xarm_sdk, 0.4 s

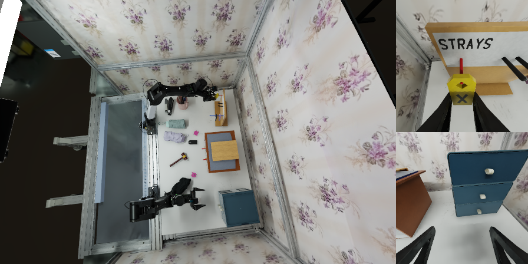R 368 -310 124, 98 -8 -20, -9 -100 -3, 89. L 543 420 148, 83 -11 -54, -12 -99 1, 33. Camera 352 -168 1279, 3 27 -96, 99 -11 0
right.set_servo_cartesian([368.4, -310.2, 124.1, -170.7, -78.5, -14.1])
right.set_gripper_position(850)
left.set_servo_cartesian([543.3, 419.8, 147.9, 178.6, -57.1, -6.0])
left.set_gripper_position(316)

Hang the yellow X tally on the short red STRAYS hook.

right.set_servo_cartesian([368.4, -310.2, 124.2, -170.7, -78.6, -14.2])
left.set_servo_cartesian([547.8, 420.4, 146.3, 178.6, -57.1, -5.9])
left.set_gripper_position(213)
